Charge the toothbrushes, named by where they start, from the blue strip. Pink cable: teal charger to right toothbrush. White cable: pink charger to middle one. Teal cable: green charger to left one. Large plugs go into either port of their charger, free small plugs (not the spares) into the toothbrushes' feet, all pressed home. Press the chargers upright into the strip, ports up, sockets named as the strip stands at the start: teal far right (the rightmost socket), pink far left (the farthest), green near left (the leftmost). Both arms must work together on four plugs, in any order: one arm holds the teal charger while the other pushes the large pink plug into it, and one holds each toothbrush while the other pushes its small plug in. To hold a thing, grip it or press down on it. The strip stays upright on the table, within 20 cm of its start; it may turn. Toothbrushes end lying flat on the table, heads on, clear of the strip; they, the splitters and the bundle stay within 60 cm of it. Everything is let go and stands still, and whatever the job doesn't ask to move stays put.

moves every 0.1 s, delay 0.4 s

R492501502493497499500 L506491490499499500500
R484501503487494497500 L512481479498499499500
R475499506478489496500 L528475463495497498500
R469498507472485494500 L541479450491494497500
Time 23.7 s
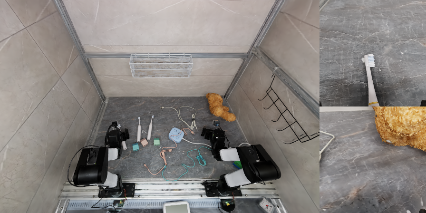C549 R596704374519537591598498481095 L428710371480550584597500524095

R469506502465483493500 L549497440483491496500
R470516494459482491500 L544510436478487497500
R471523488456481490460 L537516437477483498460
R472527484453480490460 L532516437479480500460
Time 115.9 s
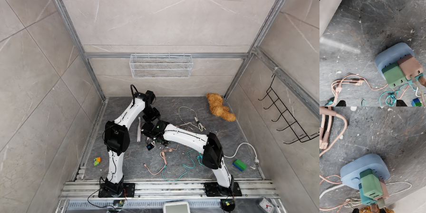C549 R512693347524588541451474584020 L496686372536593496581471551049

R465515462495538525500 L477511502532529521500
R465516463495538525500 L483510508528523516500
R464515464495538526500 L490507514523517512500
R462511465496538528500 L497497519518510506500
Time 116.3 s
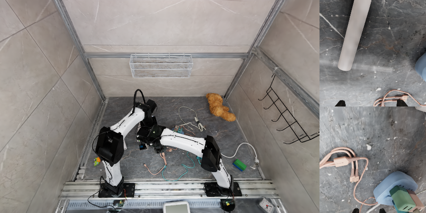C549 R504695336516594530490471595020 L488695363515599509597484520050

R460507466497538529500 L501490518514506502500
R460503469498538531500 L503485515511503500500
R459501471499538532500 L503485511509502499500
R464501479499531528500 L502486508507501500500
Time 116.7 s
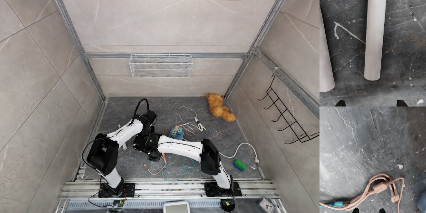C549 R496702325507597522529477593020 L481703359502597523600499496050

R468502486500524523500 L501486506507501500500
R475496494500515517500 L501488505505501500500
R482491498501509512500 L501492504504501499500
R486488499501505509500 L500497502
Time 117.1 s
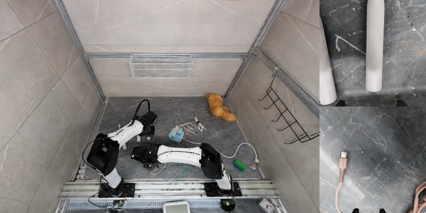C549 R489709314494598521562488577020 L482703362502596529600500493050

R489488498501502507500
R491489498501501506500
R492489497501500505500
R493490497501500505500
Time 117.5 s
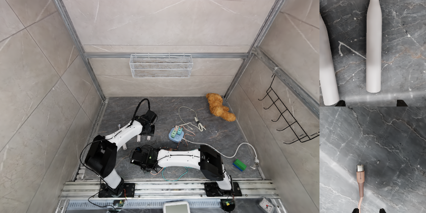C549 R485712312486597522574496567020 L482700363502594534600501491050

R495491498501500503500
R497494499
hold
hold
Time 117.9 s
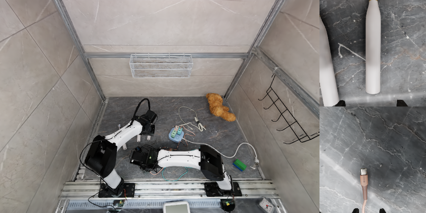C549 R483711312483596522576498565020 L482700363503594534600500491050

hold
R497508504501498500500 L502512509495500501500
R495517508501497500500 L503524518490500501500
R495518508501497500500 L504524518490500501500
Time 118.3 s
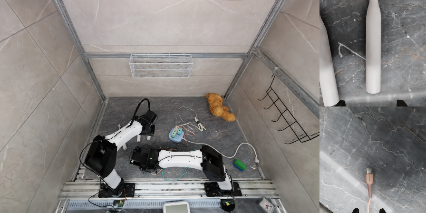C549 R482709312480595523576500565020 L482700363503594534600501491050

R495526509500495498500 L503528519488500501500
R497532509500495497500 L503526516488500500500
R498536510499495496500 L505523519488500500500
R501537508499496495500 L503526512490500500500
R502534505499497496500 L501525504493500500500
R503530503499498496500 L500521499495501500500
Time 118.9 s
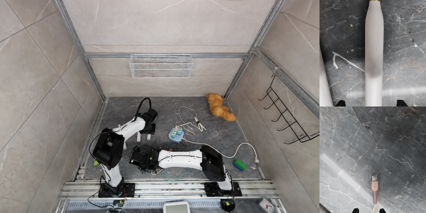C549 R479710312476594523574502568020 L483707369501596526600502491050

R503526502498499496500 L500520499495500500500
R503523502498499496500 L499522500495500500500
R504522502498499496500 L499524499495500500500
R504521502499499496500 L499523499496500500500
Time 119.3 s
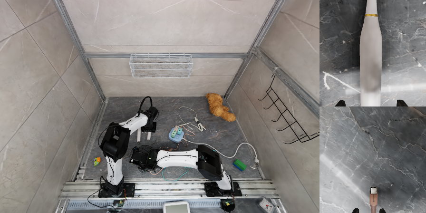C549 R478715314476594523572501569020 L484712373501598521600501492050

R505521502499499496500 L499521499496500500500
R505522502498499495500 L499518499496500500500
R506521502498499495500 L499516499496500500500
R504516502499500497500 L498515497496499500500
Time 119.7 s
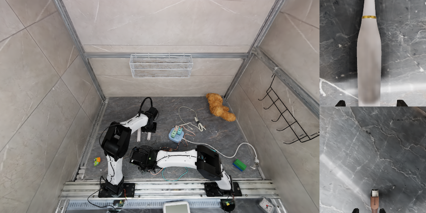C549 R478715314475594523572502570020 L484715374501598521600501491050

R502507501 L498514497495499501500
L498514496495499501500
L498513497495499501500
L498510497496499500500
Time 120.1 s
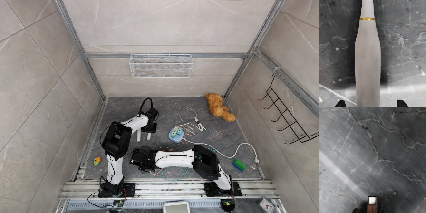C549 R479721315479595522571500570020 L484716374502598521600500491050

L499505499
hold
hold
hold
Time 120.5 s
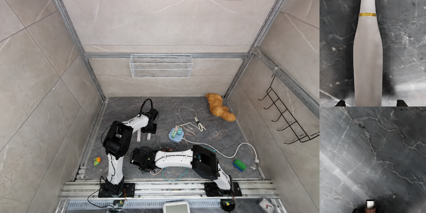C549 R479722315479595522571500570020 L484719374501598519600501491050

hold
R501501499500500500481 L501499501500500500460
R501501499500500500481 L501499501500500500460
R502501499500499499492 L500498501500500500469
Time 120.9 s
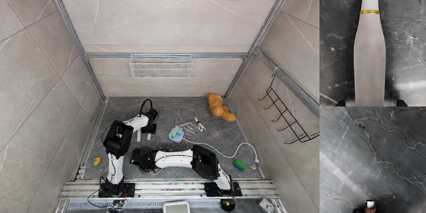C549 R479722315479595522571500570020 L484720374501598518600500491050

R502501499500500499492 L500498501501500500477
R502501499500500499492 L500498501501500500477
R502501499 L500498501501500500477
R502501499
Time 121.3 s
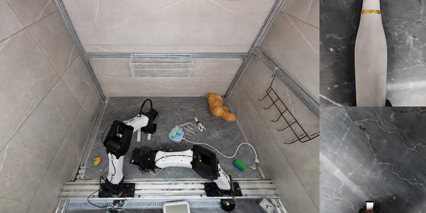C549 R479722315478595522572500570009 L484720374501598517600500491023

R502501499
R502501499
R502501500
R502501500
R502501500
R502501499
hold
R507488502499501500492 L499484497500500498490
R513476504498503502492 L499468494500500496490
R529463511496509509492 L498452483498500483490
R541451520493515516492 L498439474498499470490
R539446532492522526492 L498445465497499461490
R525445539493525533492 L500460456494501458490
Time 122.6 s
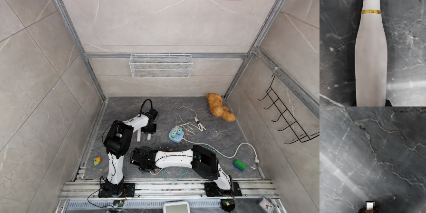C549 R479722315479595522571500570009 L484720373501599516600500491023

R511457543493525536492 L508478459492504464490
R502466545493524536492 L513487467493506470490
R488473552493524536492 L515490481497506479490
R477473559494524537492 L513492488499506486490
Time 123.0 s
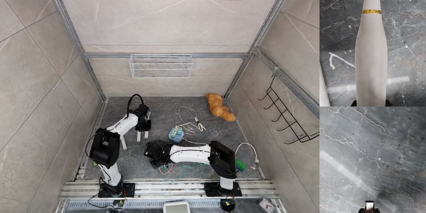C549 R496716319479596519580506560009 L480704369521596519598480496023

R468472553497518533492 L511492494501504491490
R465476544499513527492 L508493496502504494490
R471481526500506518492 L506495497502503495490
R475479517502503513492 L506495497502503495490
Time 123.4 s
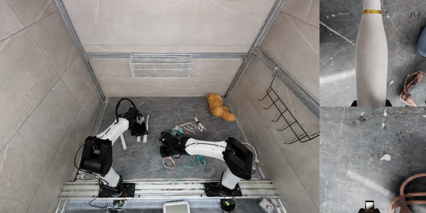C549 R506712334459589520589535529009 L479699359548587511588452500023

R478474513504501512492 L505496498502502496490
R480473513505500511492 L503498499501501497490
R481475512505500510492
R483476512505500509492
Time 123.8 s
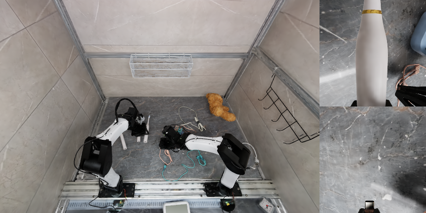C549 R503712344448582523585550513009 L480698358551585511586449498023

R485478511504500507492
R490485507503500505492
R496493503
hold
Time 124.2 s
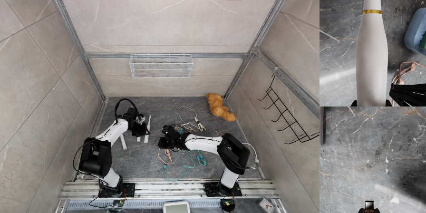C549 R501710345445580524583554513009 L482697357554583511584446496023

R502501499
R502501499
R502501500
R502501499
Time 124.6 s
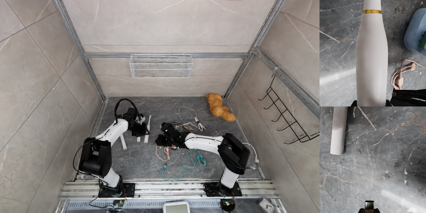C549 R497706348440575527580558515009 L482697358554583511584446496023

R502501500
R502501499
R502501499
R502501499
R502501499
R502501499
R502501499
R501501499
R501501499
R501501499
hold
R496495493498503503492 L509501509501498497490
R492491488497505506492 L517502515502497494490
R488487485496506508492 L522503520502496492490
R486483488498505508492 L521505517501496492490
R484480495499506509492 L521505514500497492490
R486481501499507509492 L519504512500497493490
R486481504499508509492 L518503512500498493490
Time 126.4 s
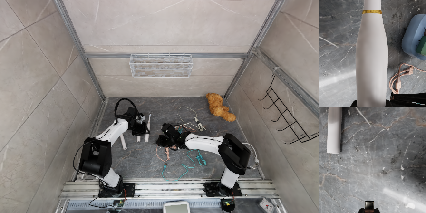C549 R498706346440576526580559510009 L482697360556582514583444497024

R485481505500507509492 L517504510500499494490
R484479505500506509492 L516504509500499494490
R486480505501504507492 L513504506499500496490
R487482508502503506492 L511504504499500497490
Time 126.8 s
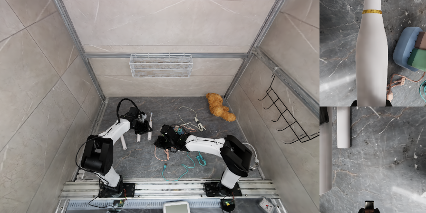C549 R495704343438574525577563505009 L486697364559579518580440499024

R488482510503501505492 L509504502
R489484512504501505492 L509503501
R490486510503501504492 L508503501
R490489507503500504492 L508503501
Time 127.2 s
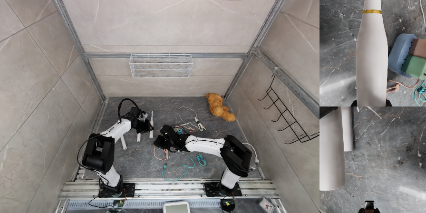C549 R494703343436572527575566497009 L489698367561576520578437501024

R490489507503500503492 L506503500
R491490507503500503492 L504501501
R491490507503500503492 L502499501
R491491506503500503492
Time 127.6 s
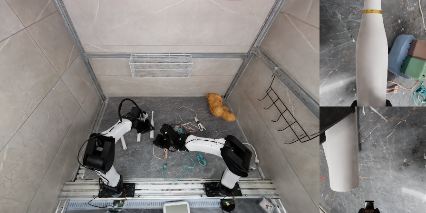C549 R493701344435571527574568498009 L490698367562576520577437501024

R492493506502500503492
R495497504
R497501502
R499504501
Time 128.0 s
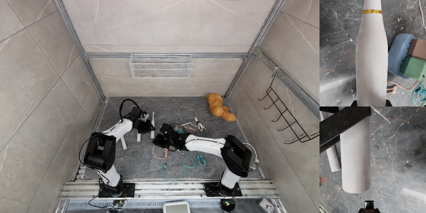C549 R493700344435571528573568498009 L491699367563576519577436501024

R500503501
hold
hold
hold
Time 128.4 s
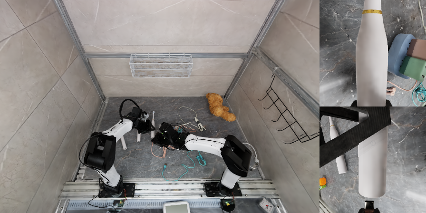C549 R491698346433568529571570499009 L491699367563575519577436501024

R501499502
R501499503
R500499504
R500501503
R500502503
R500502503
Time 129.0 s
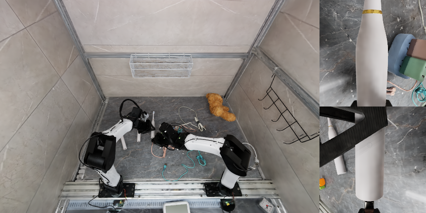C549 R491699346433568529571570499009 L491699367563575519577436501024

R500502504
R500501504
R501500503
R500500502
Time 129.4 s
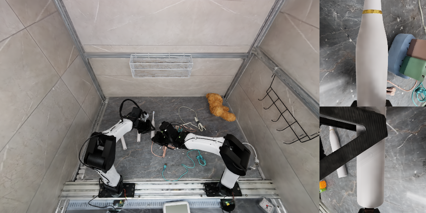C549 R491698348433568530571570499009 L491699367563575519577436501024

hold
hold
R501498506502501499492 L500502495497501500490
R502496511504503500492 L501504490495501499490
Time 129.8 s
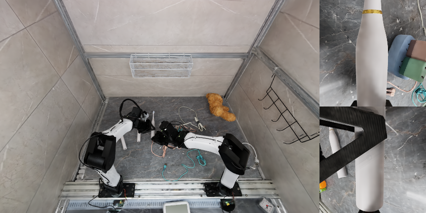C549 R491699349433568529571570499009 L491698367563575519577436501024

R503493517505505500492 L501505484493502499490
R505490522507507501492 L502507478490503499490
R506487527509509502492 L502509472487503499490
R507484532510511502492 L503510468485504499490
R507485532510511502492 L503510468485504499490
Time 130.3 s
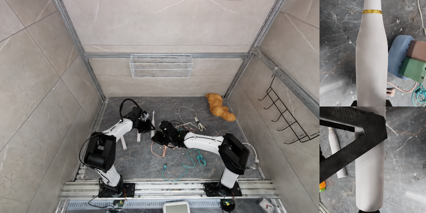C549 R491699349433569529571570499009 L491698367563575519577436501024

R508482536512512503492 L503511464483504499490
R509480540513514503492 L503512460482504498490
R510479543514515503492 L504513457480505498490
R510479543514515503492 L504513457480505498490
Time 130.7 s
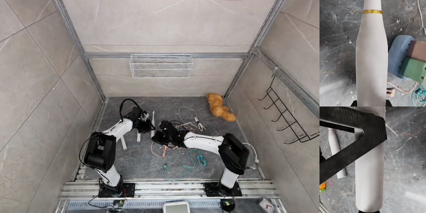C549 R491699349433569529572570499009 L491698367563575519577436501024

R511478545514516503492 L504514454479505498490
R511476548515517503492 L504515452478505498490
R512475550516517504492 L504515450477505498490
R512474551517518504492 L504516448476505499490
R512473552517518504492 L504517447476505499490
R512473552517518504492 L504516447476505499490
R512473552517518504492 L504516448476505499490
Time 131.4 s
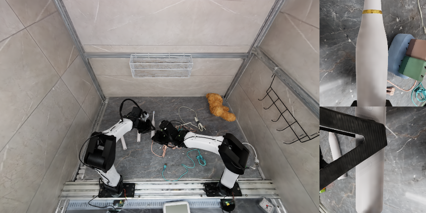C549 R491698350433569529572570499009 L491698367563575519576436501024

R512473552517518504492 L504516448476506499490
R512473552517518504492 L504516448476506499490
R512473552517518504492 L504516448476506499490
R512473552517518504492 L504516447476506499490
R512473552517518504492 L504516448476506499490
R512473551517518504492 L504516448476506499490
R509480538512513503492 L504517447476506499490
R506487524508508502492 L504517447476506498490
R502494511504504501492 L504517447476506498490
R499501498500499500492 L504517447476506498490
L504516449477506498490
R501500505 L505514452479505498490
R502498509503503500514 L506511457481505497490
R502498511504504500509 L507510459482505497490
R502498512505504500507 L507510460483505496490
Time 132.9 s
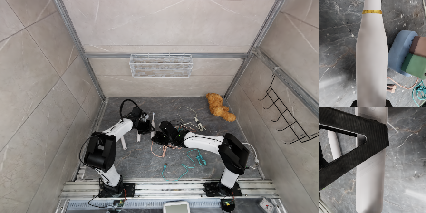C549 R491699348433569527572570499009 L491699366563576516577436503024

R504498514505505499500 L506509461483505496490
R503497515505505500500 L506509463484505497490
R503496517506506500500 L506507465485505497490
R503496517506506500500 L506507465485504497490
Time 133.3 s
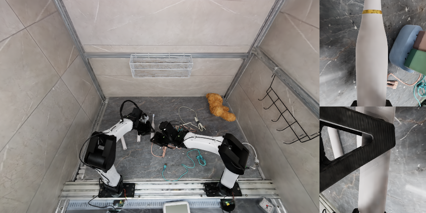C549 R490699346432570523571570499019 L491701363562577513577437506024

R509490514506506500500 L504502479491503497490
R515484511506506500500 L503498493498502498490
R521479509506506500500 L502493507505500498490
R526474506506506500500 L501489521511499498490
R530467515508504503500 L499494519510499506490
R530467519509500504500 L497500515508499513490
R533466525510494504500 L496505514507499523490
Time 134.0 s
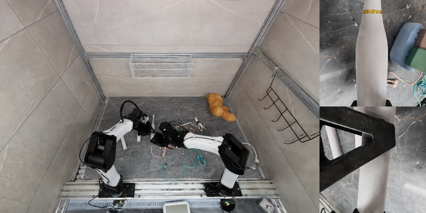C549 R490700345432570522572569499018 L491701362562577512577437506024

R535462528512490504500 L492512513506498531490
R536455530515486502500 L488518512505497536490
R533446530518484501500 L483522511504495539490
R532443528521482498500 L479527511504494541490
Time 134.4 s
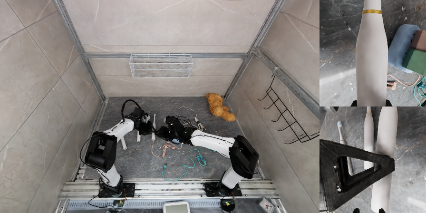C549 R499688355432564535569572502018 L493700364560579513579439502024

R533448526521481493500 L476530512505493542490
R537458525519482486500 L476529512505493534490
R540468526518482480500 L476526513506493526490
R544489525513483472500 L478519515506493516490
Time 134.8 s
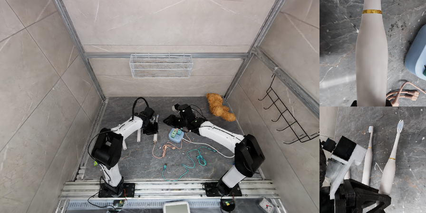C549 R512676373430557542568572516018 L496705364535593513594465497024

R547506522509484465500 L482515516507494511490
R548524514502486460500 L485511515507495507490
R548534507498487457500 L487510513506496506490
R547549496491488456500 L487507512505496505490
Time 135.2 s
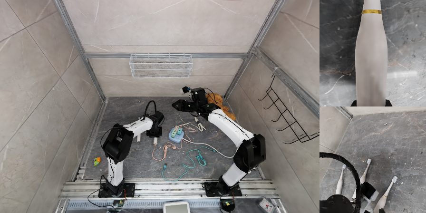C549 R526656389432552551573555541018 L495716363508599512600492496024

R546559488486488456500 L488505511505496505490
R544571478479489458500 L487504511505496505490
R541576472475489459500 L487504510505496505490
R536580465470488463500 L486504510504496506490
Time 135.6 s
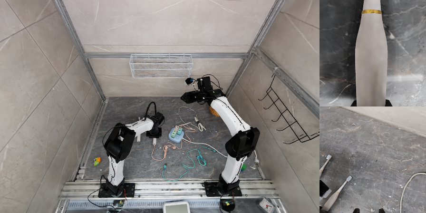C549 R542655402449568553583521552018 L494719364505599513600496497024

R533580460468488466500 L487503509504496506490
R525578452465488471500 L489502508504496505490
R520576447463489474500 L491501507503497503490
R512561449466492482500 L493501505502498502490
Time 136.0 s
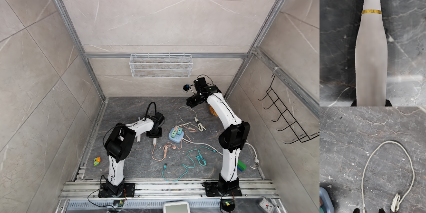C549 R554674402478589540581494558018 L494719364505599514600496497024

R506547452470494488500 L496500503
R501524461479497493500
R499508469486498496500
R498502473489498498500
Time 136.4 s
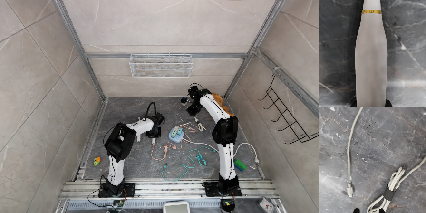C549 R563697395503599512573490567018 L492720366500599517600500500024

R496502475490498499500
R496502476490499499500
R496502476490499499500
R497502478491499499500
